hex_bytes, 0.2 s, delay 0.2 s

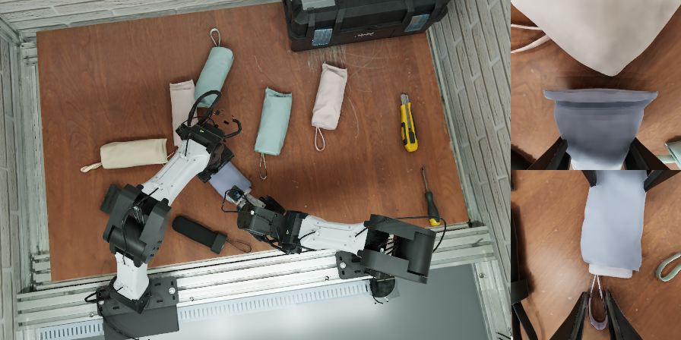R -5 1173 104, -40 86 33, 63 0 77, 27. L -107 1174 224, 0 100 -1, 72 1 69, 54. Camera 1193, 1 98 18, 100 -1 0

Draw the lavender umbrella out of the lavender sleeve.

7597EB7907FD7FF803F248008008007FE8077FD889
